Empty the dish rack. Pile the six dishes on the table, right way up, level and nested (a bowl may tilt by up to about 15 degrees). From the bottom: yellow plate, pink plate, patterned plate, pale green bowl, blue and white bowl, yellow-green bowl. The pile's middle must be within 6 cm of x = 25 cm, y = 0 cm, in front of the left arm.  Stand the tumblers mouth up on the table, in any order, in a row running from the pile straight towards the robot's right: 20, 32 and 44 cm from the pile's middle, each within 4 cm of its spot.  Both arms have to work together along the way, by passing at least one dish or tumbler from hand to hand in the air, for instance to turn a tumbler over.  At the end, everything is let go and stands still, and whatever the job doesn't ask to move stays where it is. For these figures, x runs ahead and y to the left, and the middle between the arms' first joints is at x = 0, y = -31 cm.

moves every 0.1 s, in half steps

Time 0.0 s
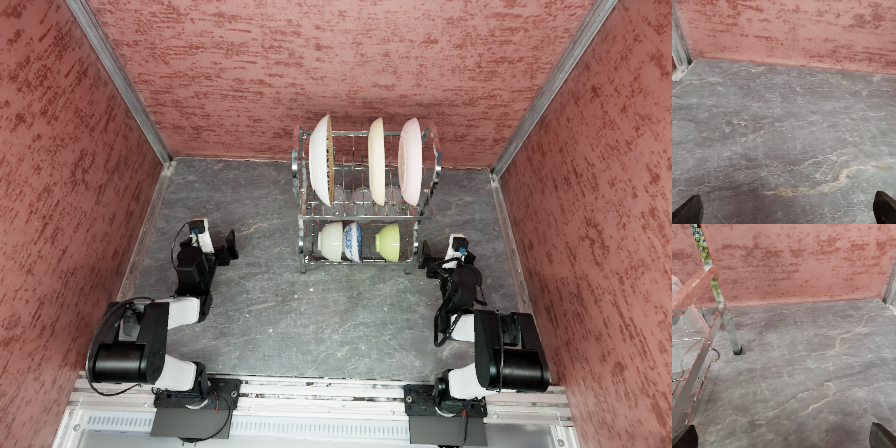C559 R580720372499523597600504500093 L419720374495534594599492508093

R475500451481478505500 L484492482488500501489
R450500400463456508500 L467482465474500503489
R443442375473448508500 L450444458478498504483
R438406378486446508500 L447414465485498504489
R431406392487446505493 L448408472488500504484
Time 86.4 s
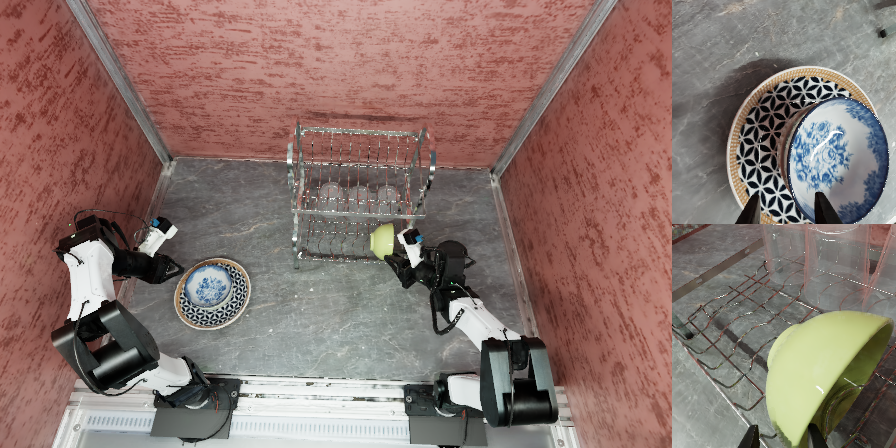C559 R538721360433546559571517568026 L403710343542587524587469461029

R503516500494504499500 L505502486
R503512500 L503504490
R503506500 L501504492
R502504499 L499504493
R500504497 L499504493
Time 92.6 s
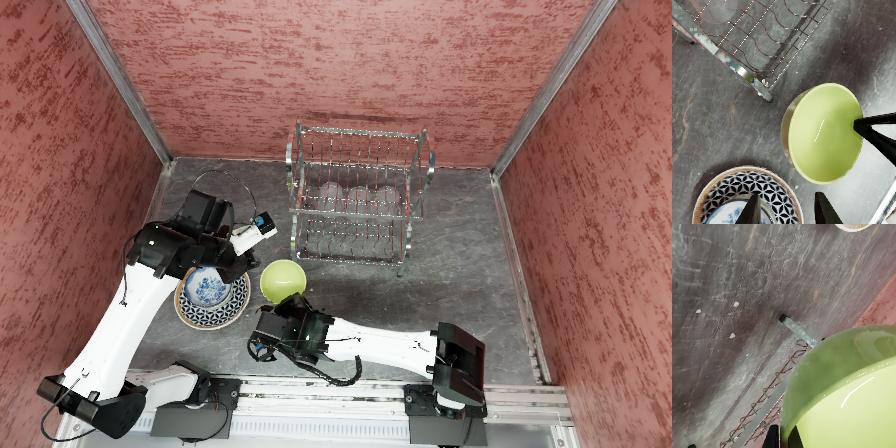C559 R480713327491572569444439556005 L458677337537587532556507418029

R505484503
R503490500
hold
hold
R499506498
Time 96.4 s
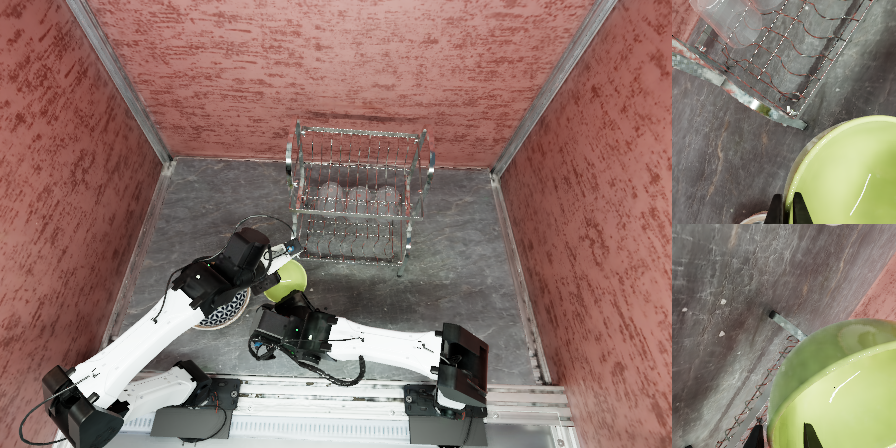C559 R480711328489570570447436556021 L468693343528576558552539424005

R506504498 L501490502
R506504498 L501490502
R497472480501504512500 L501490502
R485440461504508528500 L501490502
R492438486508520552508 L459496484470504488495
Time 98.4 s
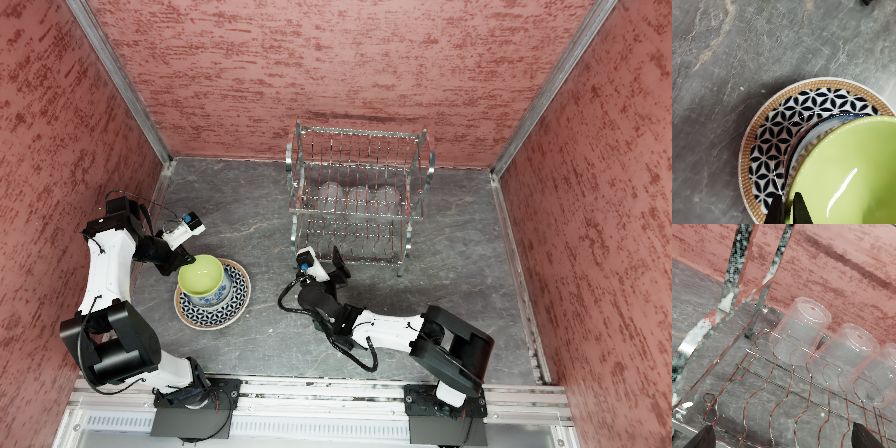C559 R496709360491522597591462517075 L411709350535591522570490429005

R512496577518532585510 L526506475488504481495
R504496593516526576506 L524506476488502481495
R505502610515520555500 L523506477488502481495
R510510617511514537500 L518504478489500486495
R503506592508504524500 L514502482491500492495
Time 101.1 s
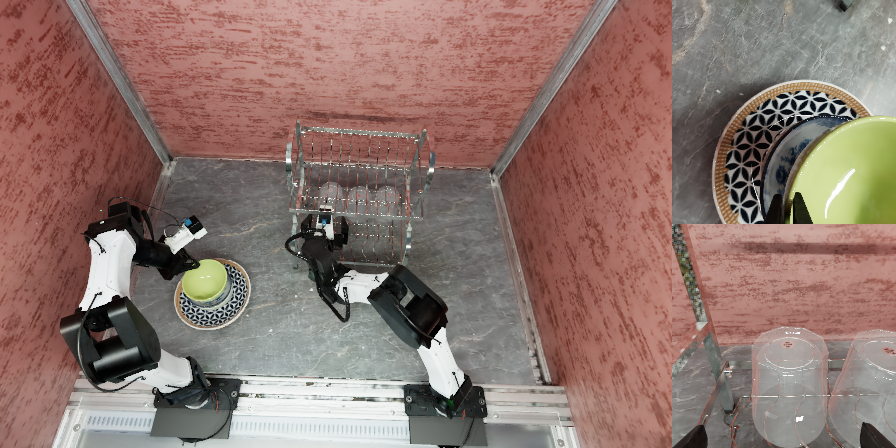C559 R499713394505511599600499495083 L414711347543589518568482429005

R502526574496514495500 L491528507
R508520559496510495500 L498530507
R509514551496506495500 L501532504501504494495
R511510537496504495500 L499528506501504494495
R509510531 L499524506501502494495
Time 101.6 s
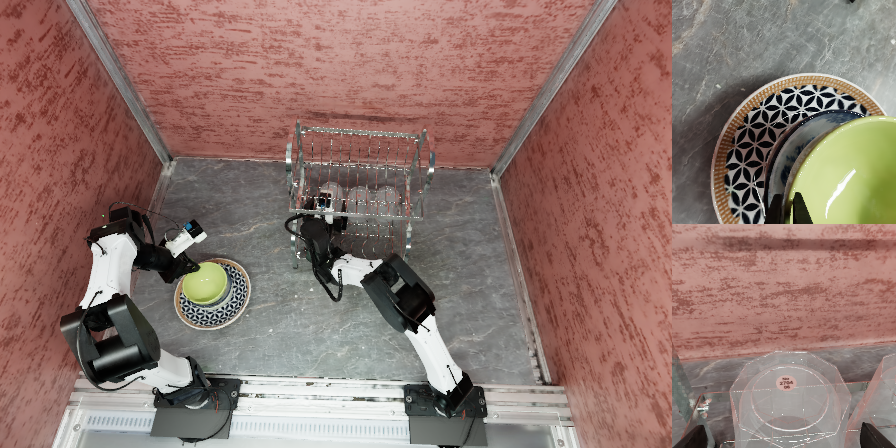C559 R502716406511511599599499489083 L413715347543589519568482429005

R504512525 L501520507
R502512522 L501520504498502494495
R499512518 L502514503498502494495
R500512516 L502512503498502494495
R501508514 L502510503498502494495
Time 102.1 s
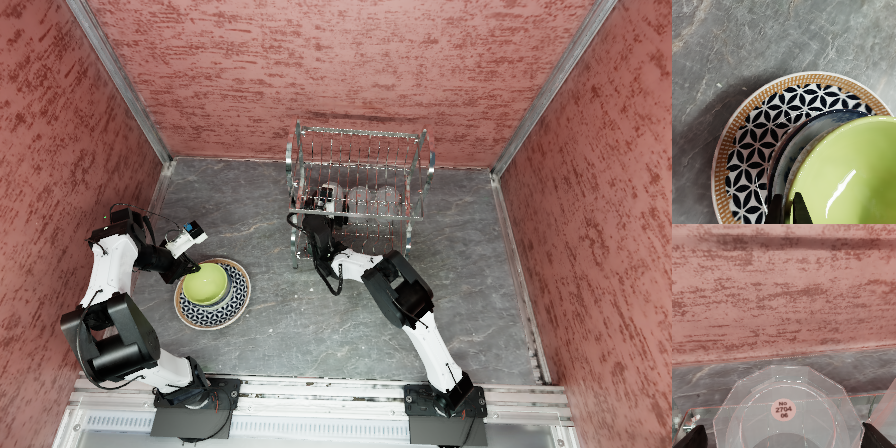C559 R502716411512511599599498488083 L413716347542589519568482429005

R501508514 L502510503498502494495
R500508510 L502510503498502494495
R499508506 L502508503
R498510501 L502504503
R497508500
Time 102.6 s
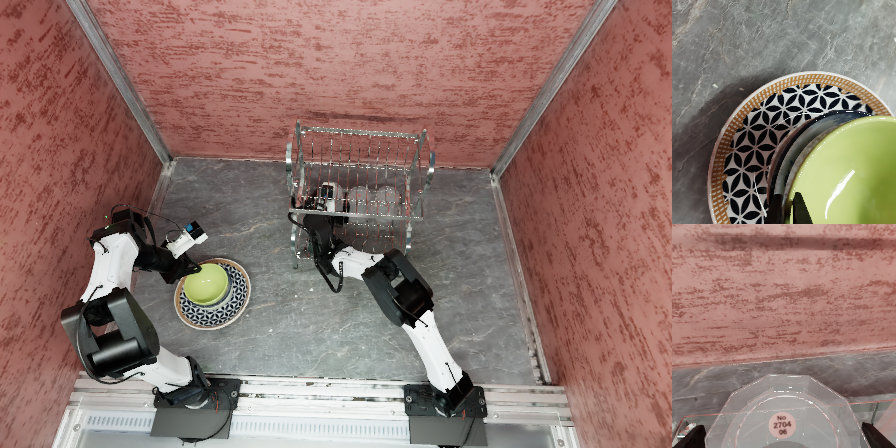C559 R503716412512512599599498489083 L413718348544588518568480429005

R497508500
R497508500
R497506500
R499504498
hold
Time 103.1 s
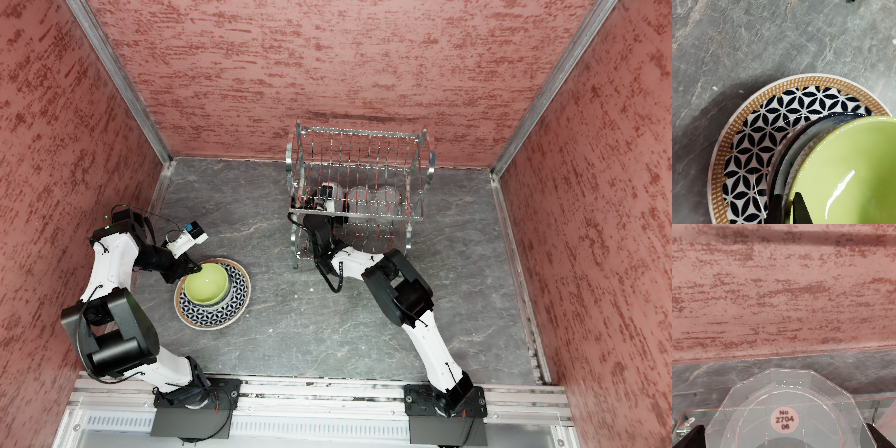C559 R503717412511513599599497489083 L413718348545588518567480429005

hold
hold
R500500500501500502491 L500500500500500500514
R502500499501500502491 L500500500500500500509
R502500499501500502460 L495490494497502500507
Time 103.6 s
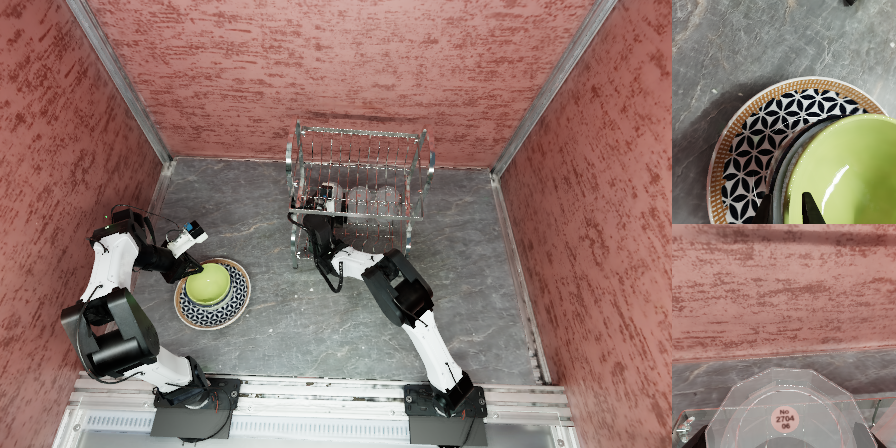C559 R503718412511513599599497489073 L414717348546587518567479429015

R502500499501500502460 L489480486
R502492499501502502460 L486470478493504501500
R504482499502504503460 L486462475493504501500
R496474475502506503460 L479440493503502500515
R489466453504506505490 L473422511512500499515
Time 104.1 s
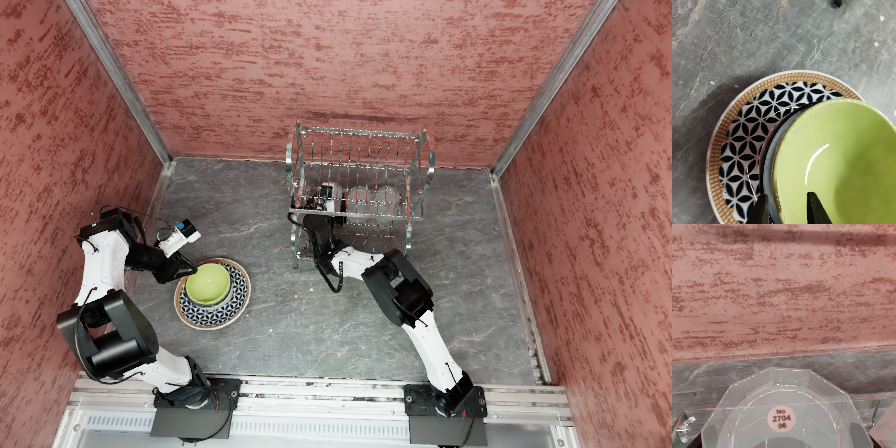C559 R503717412512513598599497489071 L411711346548586517567477430025

R488466423502506503490 L510428503520502490509
R483466397 L552446482522506480500
R478464390502496503490 L590464460521510471500
R480460396504492505490 L604464454527508469500
R487446411503484508490 L606460463531508468500
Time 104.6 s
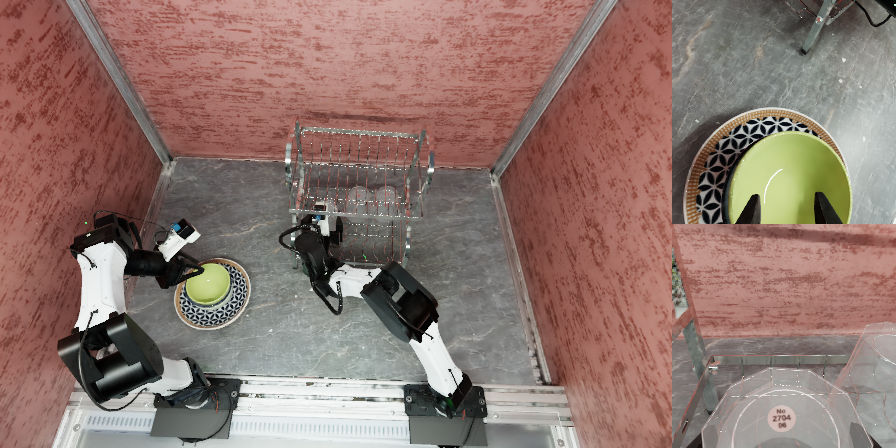C559 R499717394510515598599492491071 L421702341560575527563477426029

R494434424505478509490 L602462471531506468500
R501426433505476516490 L596460481531502468500
R509420440504474522490 L595462485530500467500
R519422430500474536490 L594458490533498467500
R526430416493472546490 L593454499534498466500
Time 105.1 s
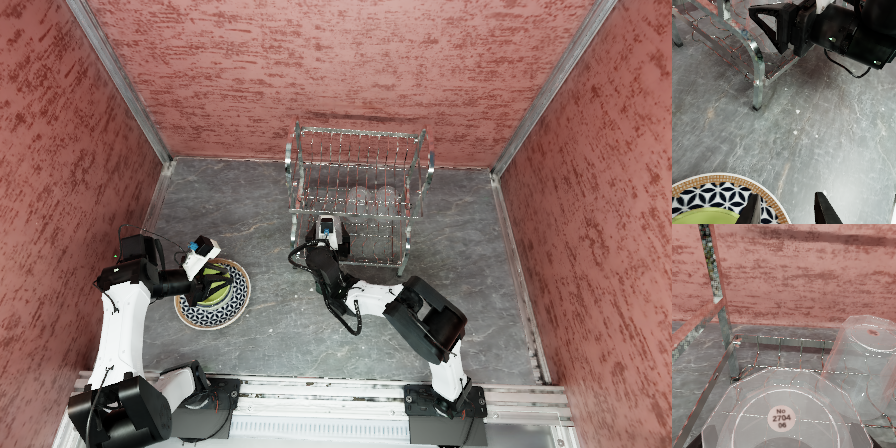C559 R501712380494519598600497506071 L442697334574556536556478420029

R535440399485472555490 L593444506540498466500
R543450390478472560490 L593434511544498466500
R553464385470478569490 L598424515550500461500
R559478383463482572490 L600414518555502457500
R549482403454492584490 L597408530556502451500
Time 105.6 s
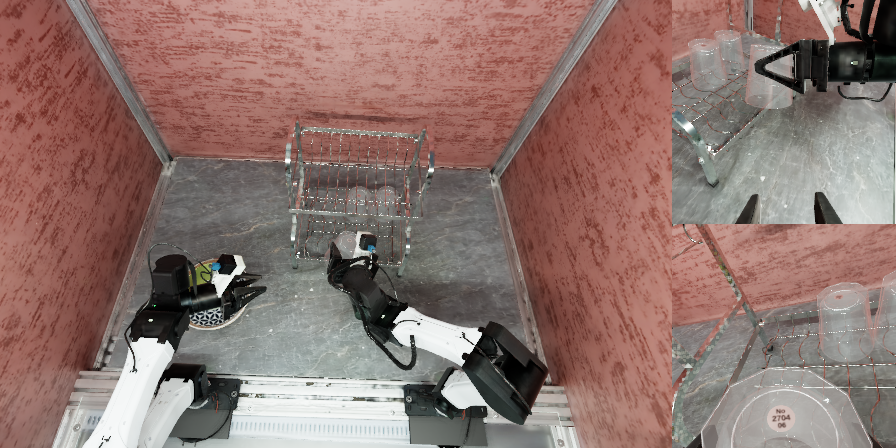C559 R511703359473527592592535517071 L463692328587531538543485411029

R540484421447500592490 L593402541559498449500
R528486442440508595490 L593400547558496444500
R527492453434512597490 L597400546558496442500
R526488459430514598490 L603430551547496446500
R522472463432516601490 L610456553536496452500
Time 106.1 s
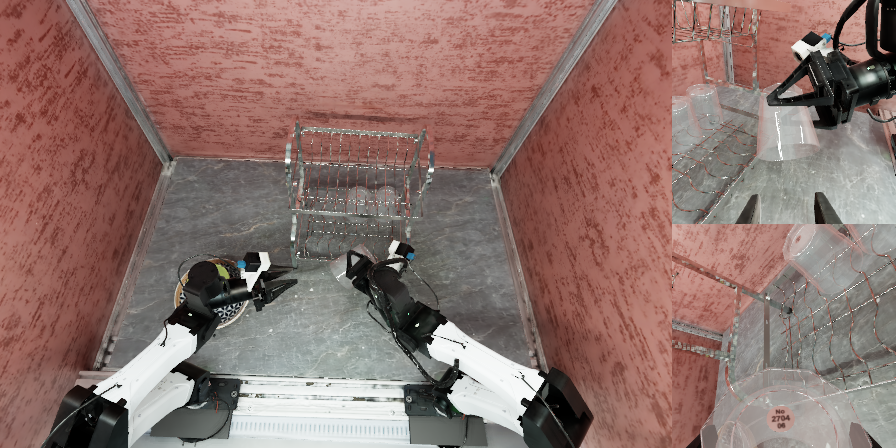C559 R517701350461538584564577495071 L479690332594511533534489407029

R516456462434516605490 L589452545532492460500
R513450462436516606490 L561438536531488465500
R522448470445516596490 L532402528535484467500
R533444477455518586490 L522390528537486469500
R520452484473512559490 L515408526529486475500
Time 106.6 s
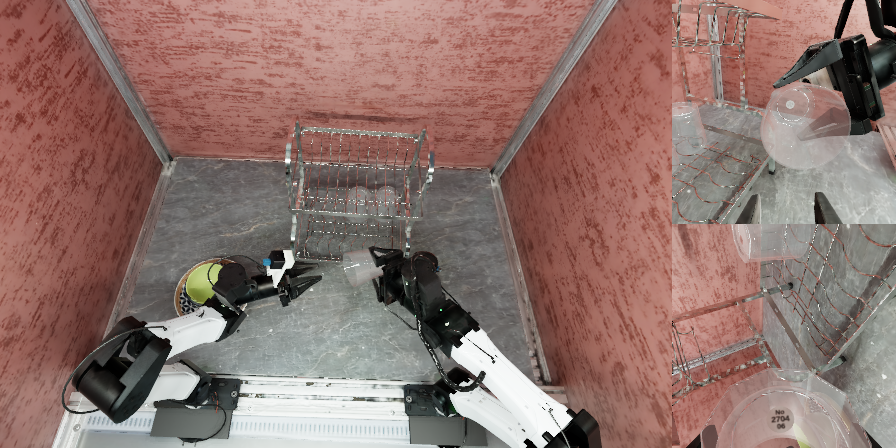C559 R524696346451542576505589455071 L494693336596501529529489405029

R502458486487504538490 L507430522522488480500
R489466489497498522490 L499440518518486484500
R489468493501496514490 L501442517518488484500
R493466495504498512490 L501444517518488484500
R496464498507498509490 L500444516518488484500
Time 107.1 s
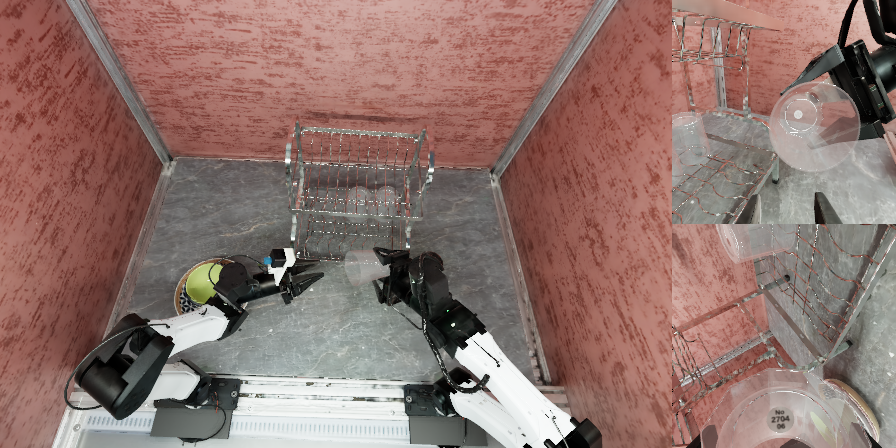C559 R524695344448542574496586449071 L494690337595497531531491405029

R497466500508500507490 L498448514515490486500
R498474501507500505490 L496460511511492489500
R498486501 L497474505508496494500
R501496502 L498484501505498496500
L499492498
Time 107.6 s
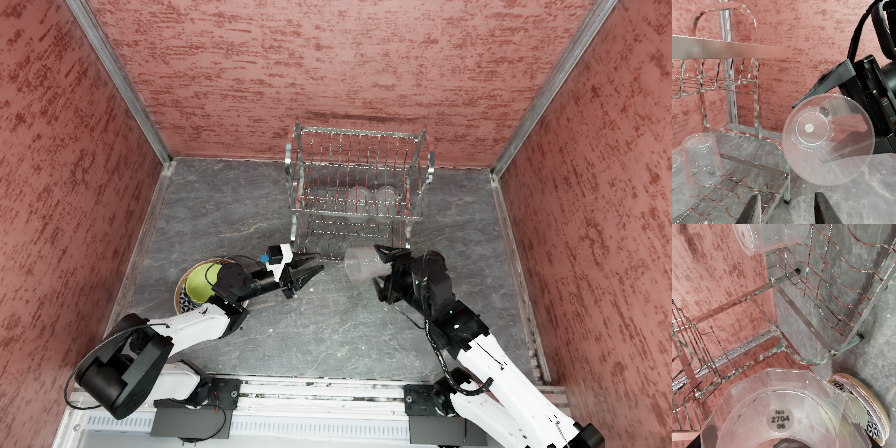C559 R524691344446539575493587451071 L494685339593491535534494406029

L500496497
L500496497
L500498497
hold
hold
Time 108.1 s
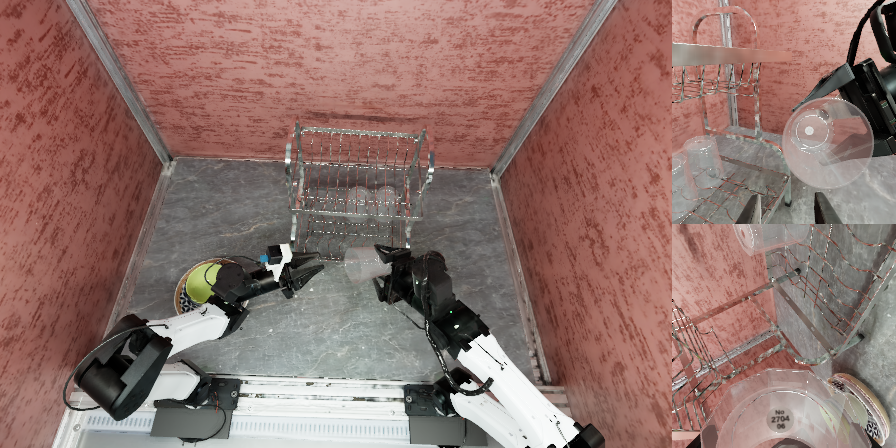C559 R524691344446538575493587451071 L494685339593490535534495406029

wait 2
L538500516500506503500
L575500531498512504500
L591502535497512505500
L585518530493508508500
L559524520493502508500
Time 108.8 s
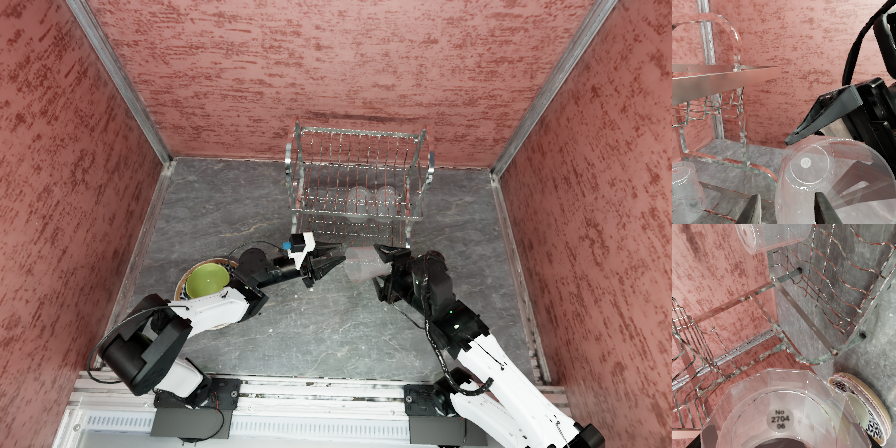C559 R524691344446538575493587451071 L507680343595488527527496404029

L545524518495500507500
L531526517495498507500
L525526516495496507500
L517526512495496507492
L510526513495496507492
